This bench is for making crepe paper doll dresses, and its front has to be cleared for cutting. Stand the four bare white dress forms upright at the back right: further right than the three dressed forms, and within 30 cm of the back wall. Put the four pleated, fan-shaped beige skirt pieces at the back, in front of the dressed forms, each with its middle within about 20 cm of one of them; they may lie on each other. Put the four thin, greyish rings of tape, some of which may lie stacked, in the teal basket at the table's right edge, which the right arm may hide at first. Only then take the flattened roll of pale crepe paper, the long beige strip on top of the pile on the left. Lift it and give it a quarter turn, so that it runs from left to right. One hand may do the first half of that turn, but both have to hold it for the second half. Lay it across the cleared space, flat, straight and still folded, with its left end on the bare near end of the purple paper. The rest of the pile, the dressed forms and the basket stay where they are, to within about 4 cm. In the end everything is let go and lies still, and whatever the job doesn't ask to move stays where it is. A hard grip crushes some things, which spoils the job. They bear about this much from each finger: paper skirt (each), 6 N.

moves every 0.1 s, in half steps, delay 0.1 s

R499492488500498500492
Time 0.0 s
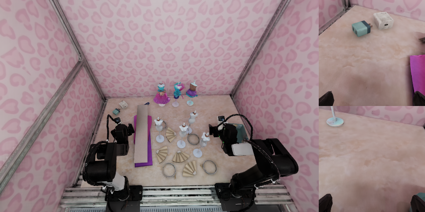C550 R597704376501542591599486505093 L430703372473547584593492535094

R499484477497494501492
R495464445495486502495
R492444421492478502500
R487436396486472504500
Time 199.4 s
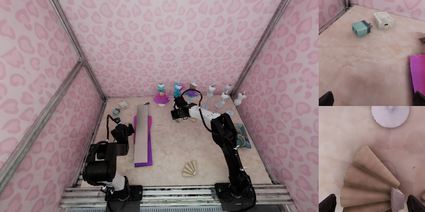C550 R532714404486586549596500526083 L430703372473547584593492535094

R500496500
R500496500
R500496500
hold
R500496500
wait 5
R499496502
hold
R500496500
R501496503
hold
R503478490
R505458478
R511440454499494497500
R516430436497488496500
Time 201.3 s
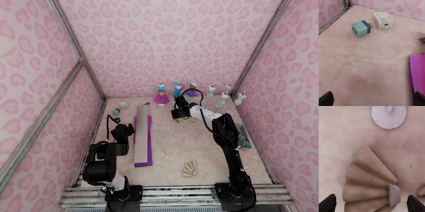C550 R533708402485585550596501527083 L430703372473547584593492535094

R514460422495472493500
R508490413494458490500
R502520411491448486506
R496528414493444487506
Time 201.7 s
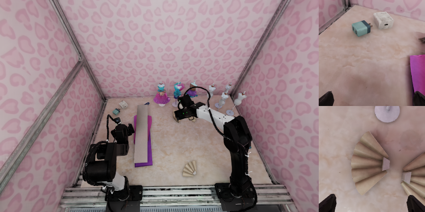C550 R537702388481587546590498543087 L430703372473547584593492535094

R491520418497442489500
R490510420498440492500
R489502422499438493500
R489504422499438493500
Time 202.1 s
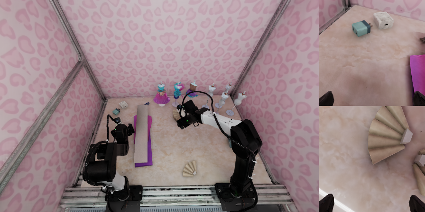C550 R539702378475589539578495562089 L430703372473547584593492535094

R491510418498438492500
R492514417496438491500
R494516413494438490500
R498518410492438489500
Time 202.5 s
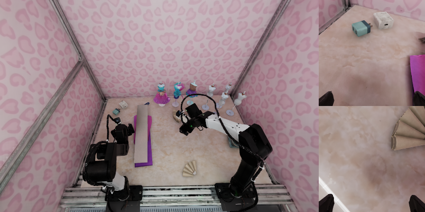C550 R539702366467590530555492583089 L430703372473547584593492535094

R501520405490438488500
R502522402490438488500
R503522400490438488500
R504520398489438487500
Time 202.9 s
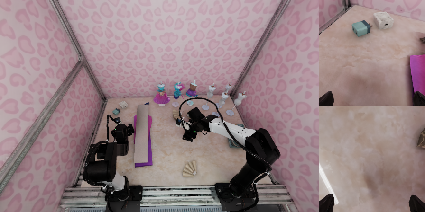C550 R539702355465591522532490594089 L430703372473547584593492535094

R506520399489438487500
R509520398489438487500
R510522396487440486500
R511522395487440486500
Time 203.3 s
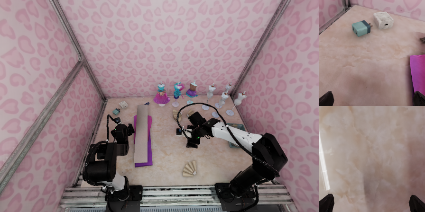C550 R540702343465593511504489599089 L430703372473547584593492535094

R512522396485440485500
R515522395485440485500
R517520396485440485500
R518520394485440485500
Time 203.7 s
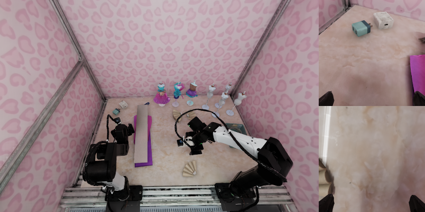C550 R540703331468595502476490597089 L430703372473547584593492535094

R520520395485442485500
R519520404485448485500
R521518418485458485500
R520516429484466487500
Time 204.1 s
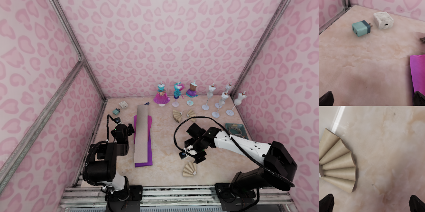C550 R541704319473596494452492587089 L430703372473547584593492535094

R519516438484470487500
R519516442486474488500
R519516447486478488500
R520514450486482488500
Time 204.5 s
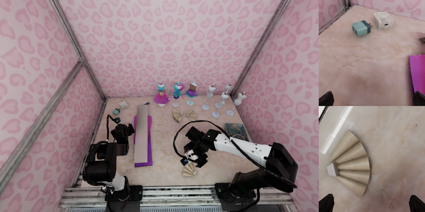C550 R541704314476597490441494580089 L430703372473547584593492535094

R519514456486484488500
R518514458486486488500
R518514458486486488500
R521514457486486488500
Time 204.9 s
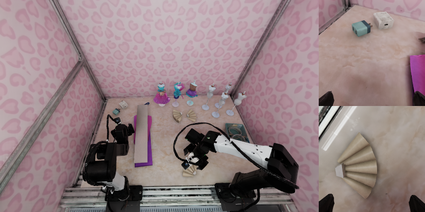C550 R541704311478597488436495577089 L430703372473547584593492535094

R520512463488488489500
R520512467488492489500
R518512471488494489500
R519514474488496489500
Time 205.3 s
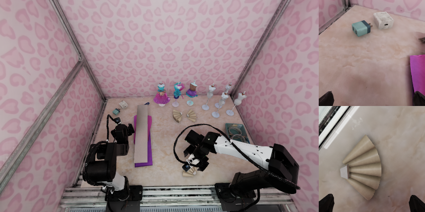C550 R542704309479597487433495574089 L430703372473547584593492535094

R519514474488496489500
R518514475488498489500
R514512478489498492500
R511510483490498493500
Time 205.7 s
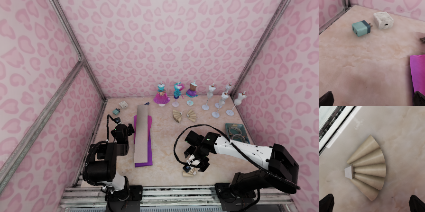C550 R543705308481597485433499574089 L430703372473547584593492535094

R506508489493498496500
R501506494
R499504497
hold
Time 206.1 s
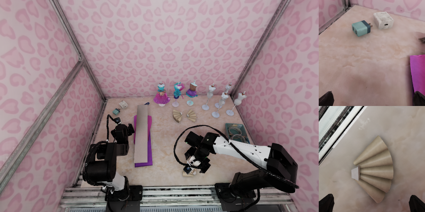C550 R544706306483597482432502573089 L430703372473547584593492535094

hold
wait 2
R494520499
R490538497
R488548498500502500500
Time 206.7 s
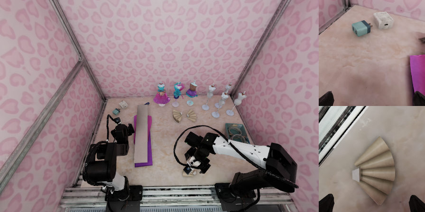C550 R544708305485597480431504573089 L430703372473547584593492535094

R485530503
R481522510505506507500
R480518508505506507500
R484522505504504505500
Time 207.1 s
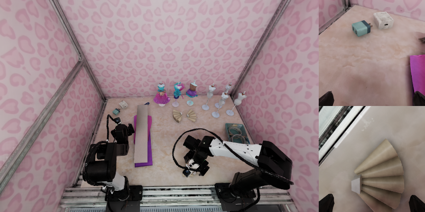C550 R544714304485597480431505573089 L430703372473547584593492535094

R484520505504504505500
R485512508504504505500
R486510509504504505500
R487512507503504504500
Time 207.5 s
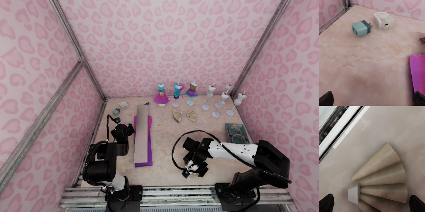C550 R543717304485597480431504572089 L430703372473547584593492535094

R488516505
R489516503
R488508505503504504500
R490502506503504504500
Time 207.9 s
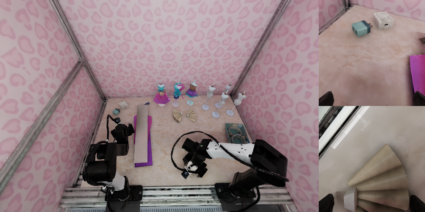C550 R543719303485597480431504572089 L430703372473547584593492535094

R492500507503504504500
R493500505503504504500
R493500505
R493498505
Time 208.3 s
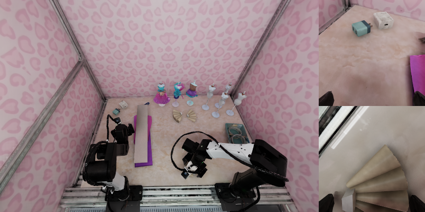C550 R542719304484597480431504573089 L430703372473547584593492535094

R493498505
R495498504
R496498503
hold
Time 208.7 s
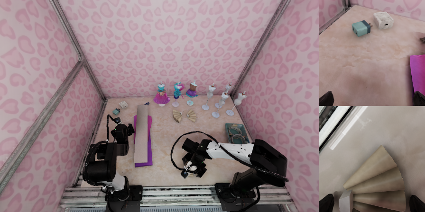C550 R542719304483597481432503574089 L430703372473547584593492535094

hold
hold
R500498500500500500480
R500498500500500500480
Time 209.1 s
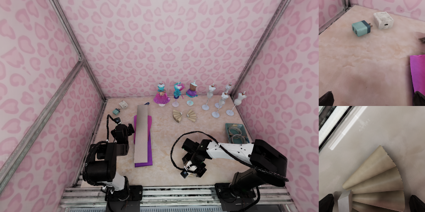C550 R542719304483597481432502574080 L430703372473547584593492535094

R500498500500500500489
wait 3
R500486500
R500472500
R500440500
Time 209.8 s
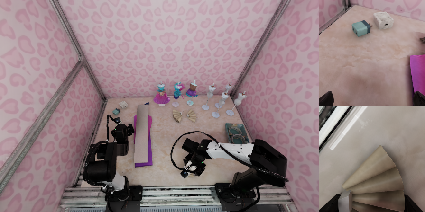C550 R542719304484597481432503574070 L430703372473547584593492535094

R496412503
R499414502
R507434495
R517468489497500494500
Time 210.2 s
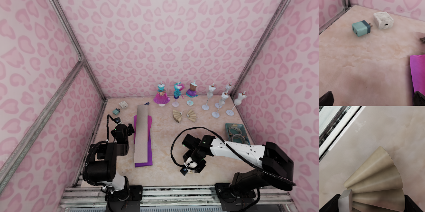C550 R540706305481597483432500574070 L430703372473547584593492535094

R515486490497500494500
R510492494
R503492499
R502490501
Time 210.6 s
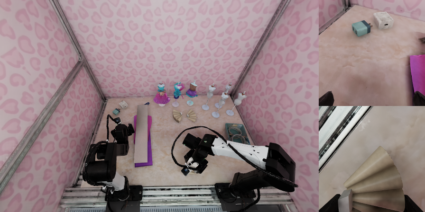C550 R541706304483597481432502574070 L430703372473547584593492535094

R501490503
R499492502
R498494504
R499496502
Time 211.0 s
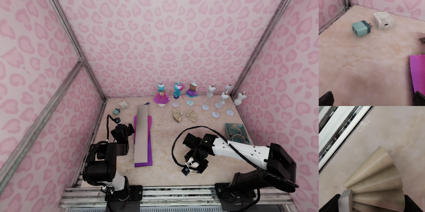C550 R541705304483597481432502574070 L430703372473547584593492535094

hold
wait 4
R502502510500506500500
R503500520500510500500
R507500542501526503500
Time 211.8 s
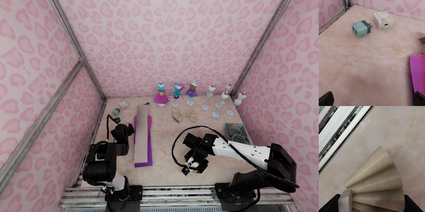C550 R541704304483597482433502574070 L430703372473547584593492535094

R510500562503538504500
R512502576503548506500
R508500583504550509500
R507500590504552509500
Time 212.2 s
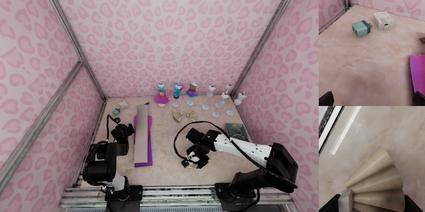C550 R544704314478597487450501587070 L430703372473547584593492535094

R503500592504554509500
R503504592504554509500
R504508590502554508500
R508508591502556508500
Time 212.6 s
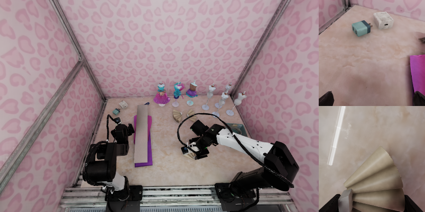C550 R546703328471596497479497598070 L430703372473547584593492535094

R507508594502556508500
R508506595504556509500
R509508598504556509500
R511506599504558509500
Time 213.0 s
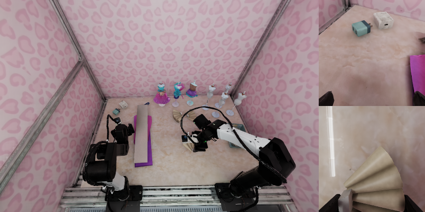C550 R548703339468595504504496600070 L430703372473547584593492535094

R510506600504558509500
R512506601505558507500
R512508601507558508500
R514508602507560508500
